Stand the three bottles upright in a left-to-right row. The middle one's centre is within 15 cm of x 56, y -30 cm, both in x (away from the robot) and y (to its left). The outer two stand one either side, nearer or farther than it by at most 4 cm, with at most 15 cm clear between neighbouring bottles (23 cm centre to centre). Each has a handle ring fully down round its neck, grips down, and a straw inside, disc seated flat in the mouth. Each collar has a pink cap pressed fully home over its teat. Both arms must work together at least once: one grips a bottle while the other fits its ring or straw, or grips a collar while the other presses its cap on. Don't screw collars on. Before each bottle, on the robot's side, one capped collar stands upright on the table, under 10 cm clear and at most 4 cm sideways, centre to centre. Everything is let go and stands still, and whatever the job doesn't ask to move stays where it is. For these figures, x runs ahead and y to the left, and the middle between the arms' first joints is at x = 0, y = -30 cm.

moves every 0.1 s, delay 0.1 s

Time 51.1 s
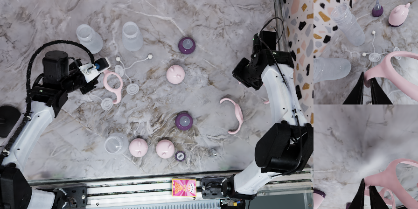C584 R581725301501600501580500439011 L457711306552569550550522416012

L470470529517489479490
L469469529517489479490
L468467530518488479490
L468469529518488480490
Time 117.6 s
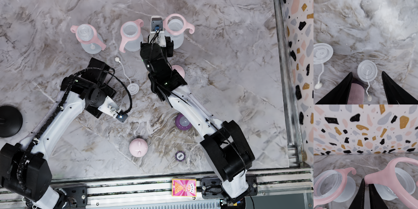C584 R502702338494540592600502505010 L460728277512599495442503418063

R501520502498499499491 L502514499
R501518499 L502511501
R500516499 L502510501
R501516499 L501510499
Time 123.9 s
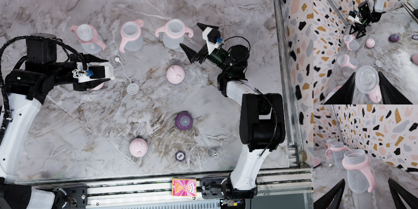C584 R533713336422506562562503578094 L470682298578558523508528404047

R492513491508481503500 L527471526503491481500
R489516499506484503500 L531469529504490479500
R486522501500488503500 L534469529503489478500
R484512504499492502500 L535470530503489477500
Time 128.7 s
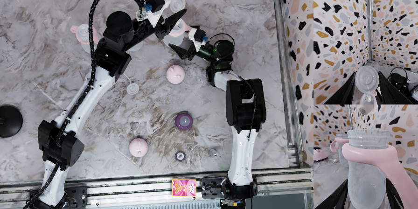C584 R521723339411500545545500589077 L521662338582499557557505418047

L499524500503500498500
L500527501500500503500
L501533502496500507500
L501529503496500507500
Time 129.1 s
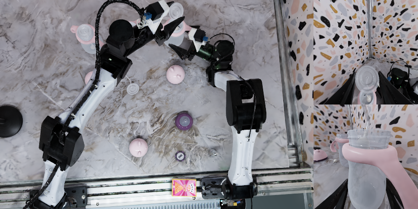C584 R521723339411500545545500589077 L521670338582500557557504418047

L502533504495500509500
L503536505494499511500
L503539505493499512500
L503536505493499511500
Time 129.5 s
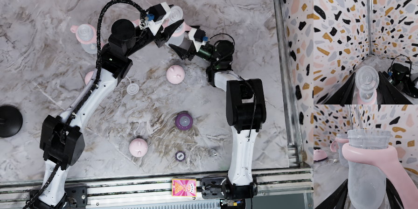C584 R521723339411500545545500589077 L521677338582507557557505418047

L504529504495500509500
L503523504496500508500
L503519504497500507500
L503517504497500507500
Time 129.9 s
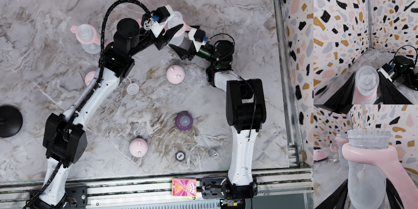C584 R521723339411500545545500589077 L522685339580517557557504418047

L503514503498500505500
L503513503499500505500
L502514502499500504500
L502515501499500503500
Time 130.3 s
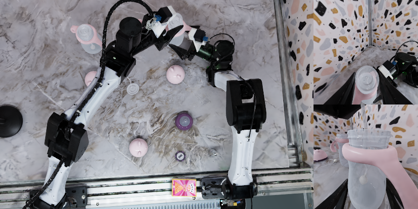C584 R521723339411500545545500589077 L522689339579522557557504418047

L501515501
L501516500498501502500
L501517500
L501517501
L501518501
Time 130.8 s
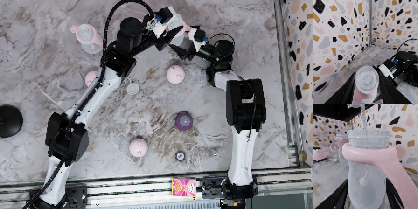C584 R521723339411500545545500589077 L522690339579523557558505418047

L500519501
L500519501
L500520501
L501517502
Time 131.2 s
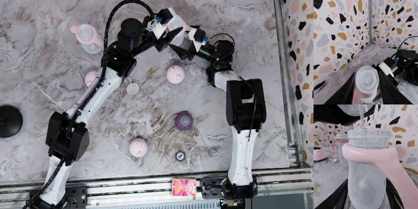C584 R521723339411500545545500589077 L522692339579524557557504418047

L501515502
L501512502
L500509501
L500509501
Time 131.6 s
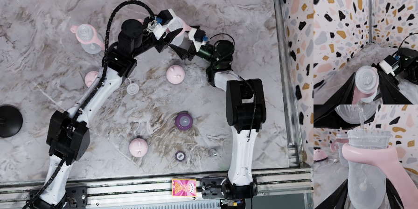C584 R521723339411500545545500589077 L522694339579525556557504418047

L500509501
L500508501
L500507501
L500504501
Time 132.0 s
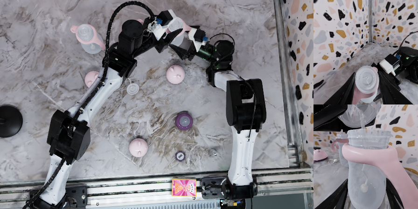C584 R521723339411500545545500589077 L522696339579525556557504418047

hold
L500498500
hold
L500498500
L500498500
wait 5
L500498500500500500512
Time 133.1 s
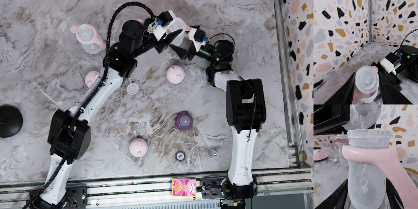C584 R521723339411500545545500589077 L522697339579525556557504418047

L500498500500500500512
L500498500500500500507
hold
hold
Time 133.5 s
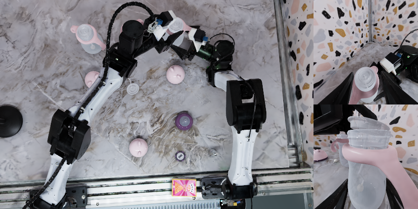C584 R521723339411500545545500589077 L522697339579525556557504418058

hold
hold
hold
hold
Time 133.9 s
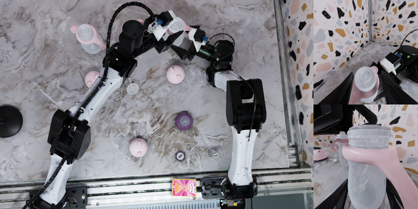C584 R521723339411500545545500589077 L522697339579525556557504418058

hold
hold
R500501500500500500518 L497484497502500500500
R500500500500500500518 L494470494504500499500
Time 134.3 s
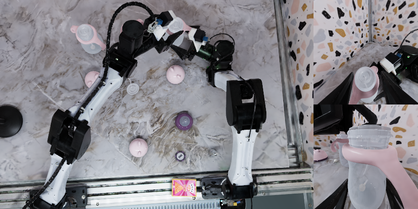C584 R521723339411500545545501589079 L522697339579525556557504418058

R500498501502501500513 L491456491505501498500
R502489506507502500500 L491452489505501498500
R502489506507502500500 L489452485505502500500
R502489506507502500500 L486461482505503502500
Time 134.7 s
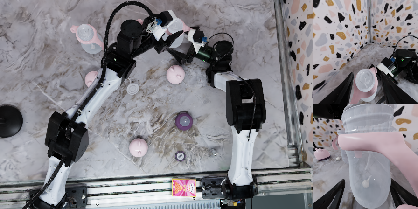C584 R520726337410503543543506590094 L522691338579524556556506418058

R512485498509501500500 L484476480506508509500
R523481491512500500500 L484486481507511515500
R533482485510500500500 L481498479507514519500
R540482484507500500500 L480506476507515521500
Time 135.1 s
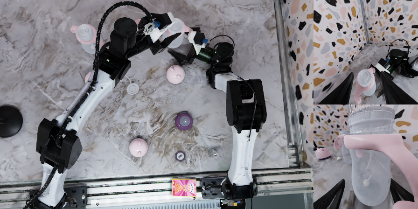C584 R522726335410501543543503590094 L519686333581528551549515414058

R541476492503503500500 L479503473508516522504
R539473499500506500500 L478500470509517522500
R536467504501507500500 L478497469509517522500
R535462507502507500500 L477496469510517521500
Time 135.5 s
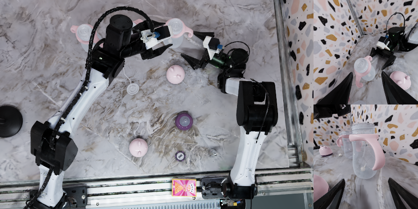C584 R534725333412502547547504588094 L514692327580543541531528409061

R535461508503507500500 L476497469510517521500
R534463508502507500500 L475497470509517521500
R529466506502506500500 L474499469509517522500
R525469505502505500500 L474500470509517522500
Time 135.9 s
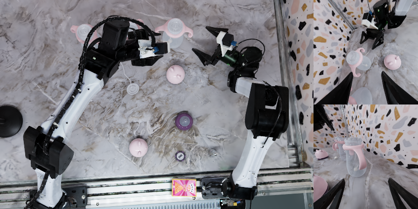C584 R545718336416501554554503584094 L508695319576557532508540409061

R520472503502504500500 L472502470508516523500
R517473503502503499500 L471503471508515523500
R515473502503503499500 L470505470508515524500
R513472502503502499500 L470507469507515524500
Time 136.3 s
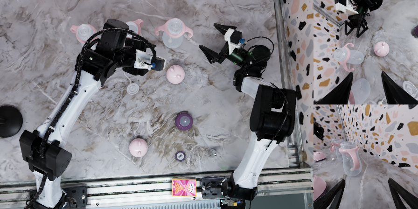C584 R550715337418502557557504582094 L502700312567570524484545412061

R512472502504502499500 L470508468507516524500
R512473502505502499500 L470510467506516524500
R511475502505502499500 L470512466505516525500
R510476502505502499500 L472511465506516525500
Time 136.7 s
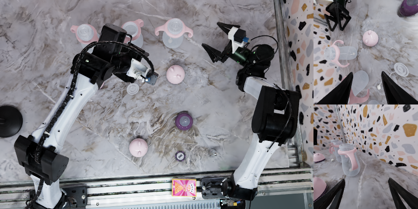C584 R552714337419502558558505581094 L494703307554581521462546420061

R508479501505501499500 L474510465506516524500
R507482501505501499500 L475508466505516524500
R506482500505501499500 L476505470505514521500
R506482500505501499500 L477505472504512520500
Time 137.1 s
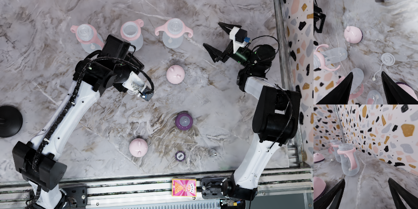C584 R553714338419502559559505581094 L489707299539590519441541430061

R506482500505501499500 L478505473503511518500
R506482500505501499500 L480504475503510516500
R506482500505501499500 L482503477502508514500
R505482500504501499500 L483503478501507513500
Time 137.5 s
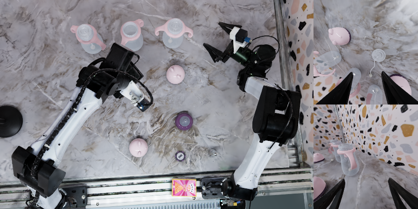C584 R553714338419502559559504581094 L485710294528594519428534439061

R503484500504500499500 L485501481501506512500
R500489500 L486501481501506511500
R499498499 L488504483499505510500
R499503499 L490506484498504509500
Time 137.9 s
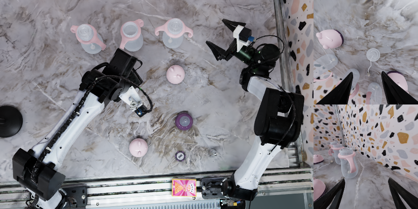C584 R555709338420500559559500580094 L483712292520596520422528445061

R499504500 L491507486497502507500
R499503500 L492510487496501506500
R499503500 L492512487495500505500
R499503500 L492515487495500505500
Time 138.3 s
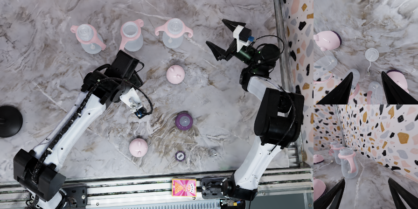C584 R555708338419500559559500581094 L483712291518596521420527447061

R499503500 L492515486494500505500
R499503500 L492517487494500505500
R500503500 L493518488495500505500
R500503500 L493520488494500505500
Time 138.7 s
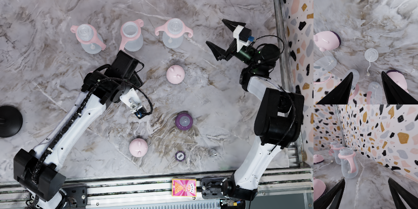C584 R555708338419500559559500581094 L483712291518596521419526447061

R500503500 L493522487494500505500
R500503500 L493520488494500505500
R500503500 L493517488495500505500
R500503500 L494515489495500505500
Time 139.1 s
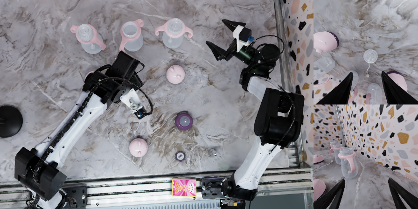C584 R555708338419500559559500581094 L483714291517597520419525447061

R500503500 L494514489495500505500
R500503500 L494514488495500505500
R500503500 L494513488495500504500
R500502500 L494511489496500504500
R500502500 L495508492497500503500
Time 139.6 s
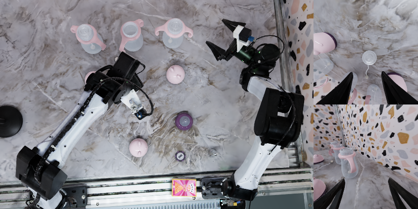C584 R555709338419500559559500581094 L482716290516597518419523447061

R500502500 L496504496
R500502500 L498502497
L498502498
L499501498
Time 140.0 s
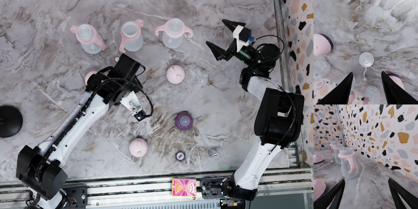C584 R555709338419500559559501581094 L481718288514598517418521446061

hold
hold
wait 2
L504506505499497502500
L509513510498494505500
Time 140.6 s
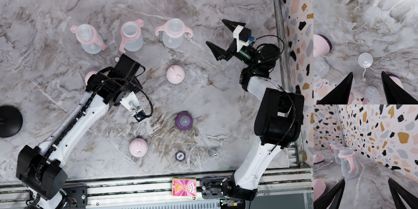C584 R555709338419500559559501581094 L481718288513598516418520446061

L511520513498494506500
L511521514499495505500
L505519507499496503500
L501517505499497502500
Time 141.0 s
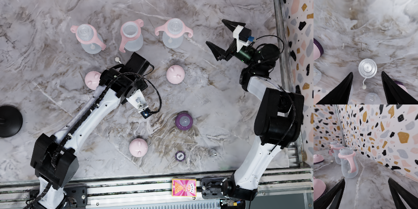C584 R555709338419500559559501581094 L484727290506599512419512443061

L501509505
L501509504
L501510504501499500500
L501508504
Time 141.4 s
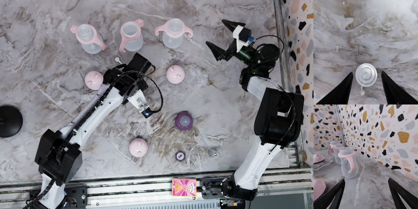C584 R555709338419500559559501581094 L484730290504599511419510442061

L501506504
L502504504
L501503504
L501502503
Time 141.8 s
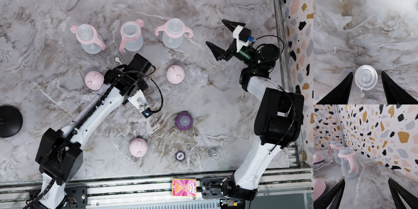C584 R555709338419500559559501581094 L484732290504599511419510442061

L501502503
L501502503
L501502502
L500501501500499499482
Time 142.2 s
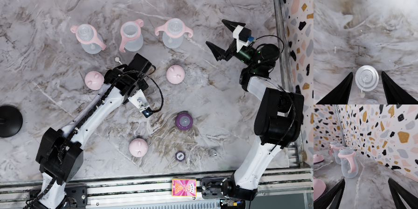C584 R555709338419500559559501581094 L484732290504599511419510442061

L500499501500499499482
L500498501500499499490
hold
hold
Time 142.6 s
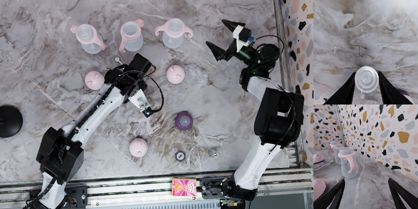C584 R555709338419500559559501581094 L484733291504599511420510441047

hold
L500487499500500500507
L500475498
L500475498
L501477500
L500482500
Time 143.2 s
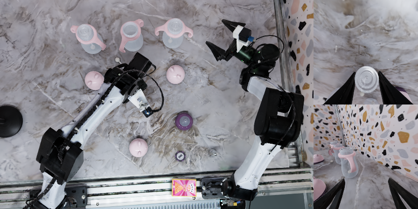C584 R555709338419500559559501581094 L484731290503599510420509441047

L501483501
L502483502
L502483502
L502485502
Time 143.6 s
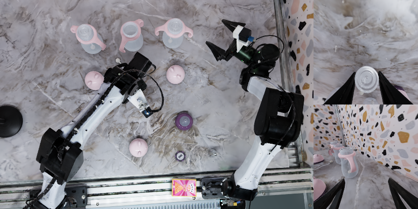C584 R555709338419500559559501581094 L483730290503600509420508440047

L501488501
L502489502
L502492502
L501497501
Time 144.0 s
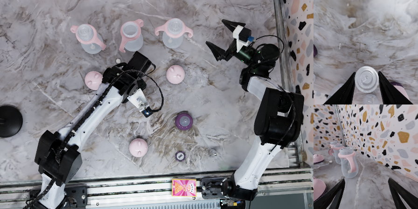C584 R555709338419500559559501581094 L484727290504599511420510441047

hold
L500502499
L500502499
L500502499
L500502499
L500502499
L500502499
L500502499
L500502499
L500502499
R495488492504501499500 L500497502498496495500
R489477484508501499500 L500491505496491489500
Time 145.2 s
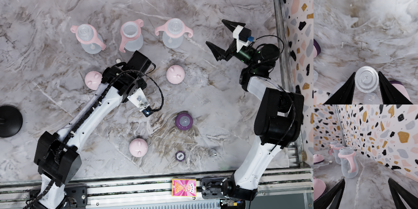C584 R555709338419500559559501581094 L484726291504599512420510441047

R490473483509502499500 L500490505496490488500
R486467480510502498500 L495481509496487485500
R482467477511502498500 L490473514496484483500
R478479470506502497491 L487466516496481481500
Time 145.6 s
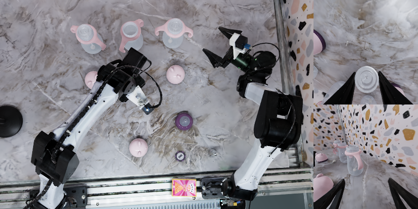C584 R551710331419501559559502581094 L484724291513599508427515433047

R477489469503502495491 L486462517496480480500
R479495469498502491494 L489459516496480479500
R481497470495502486500 L492456516496480478500
R489494481497502488500 L497466511497486483500
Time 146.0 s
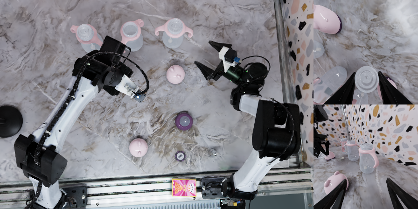C584 R543711319418507557558503582086 L478715296527596509445523419047

R489497479495502487500 L498464511497486483500
R488504473492502486500 L498462512496484482500
R482506463489502484500 L497455516496481480500
R479501460490501482500 L495449520497479478500
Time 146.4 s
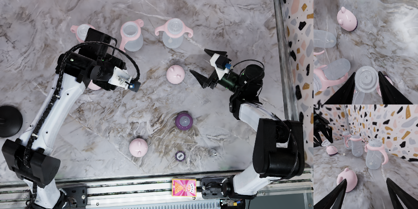C584 R539711311420520557558501581086 L476706299539592511462526411047

R481500461490501481500 L497446522498479477500
R483504460489502481500 L501446522499480477500
R485508460487502481500 L504446524499480477500
R486510459487503481500 L505447526500481477500
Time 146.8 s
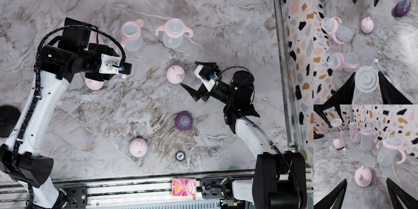C584 R530709299424538552556498583086 L474693305551584518487528405047

R493509470490503485500 L505457522501485481500
R493505471491503486500 L505458524501485481500
R491501471492503485500 L505455526501483480500
R486496466492503484500 L507448532502481478500
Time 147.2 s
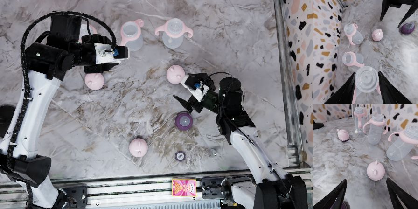C584 R525711289430554547555499583086 L476683310560576526508526404047

R481492464493502484500 L507447536502480477500
R484492465492503484500 L508449539501480476500
R486494467491505484500 L509454541501479476500
R486494466490505485500 L510465543499480476500
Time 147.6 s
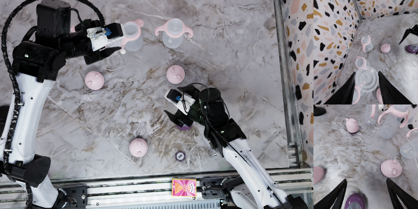C584 R516711277438568540551497586086 L478667317567563539532524408047

R486494465491505485500 L511476545498481478500
R494493478494506489500 L509488537499487484500
R495495478494506489500 L509491534500489486500
R492497475492506488500 L508491533501489487500
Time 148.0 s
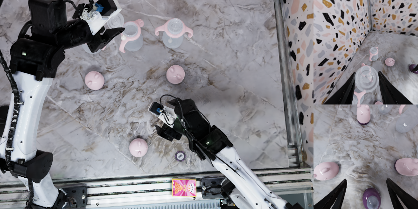C584 R509712265448579531549498587086 L480659325569553549550513415047

R493495482494505491500 L506492530503491490500
R489495477494504490500 L508493530504491490500
R490498473493504488500 L509495530504491491500
R493496480495504490500 L508497527504493493500
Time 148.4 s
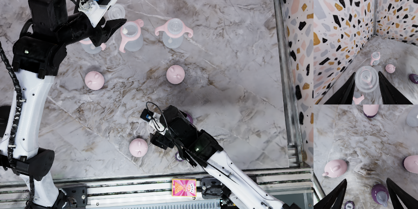C584 R505712258456586526548499587086 L481656329570547554558506419047

R488495477494503490500 L507503527503493493500
R489495476493503489500 L506505526503492493500
R484495474493503488500 L505507522503493494500
R483495471494501489500 L504512517502495496500
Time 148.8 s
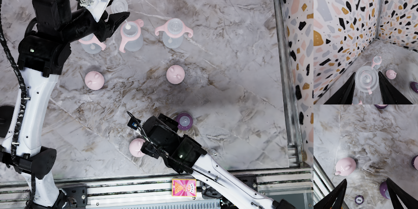C584 R498711250465592519546500589086 L483655333569543558563502423047

R488495476495502491500 L503510513503497498500
R491495481496503492500 L501503511505498499500
R492494486498503494500 L500498510506499499500
R491494488499503496500 L500496508506499499500
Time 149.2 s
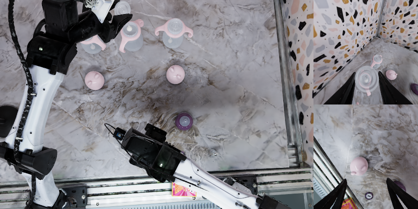C584 R491711241473595512544502590086 L484662334568546557565498424047

R493495490500503498500 L500494508506499499500
R494495492501503499500 L500492508506499499500
R495495494 L500487508507499499500
R495495495 L500487508507499499500
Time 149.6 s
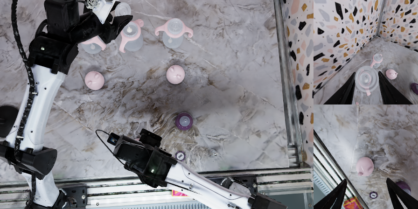C584 R489712237475596510544502590086 L484664334568547557565497424047

R497496497501502499500 L500487508507499499500
R499497499 L500487508507499499500
R501499500 L500488508507499499500
R503501500501501499500 L500489506506499499500
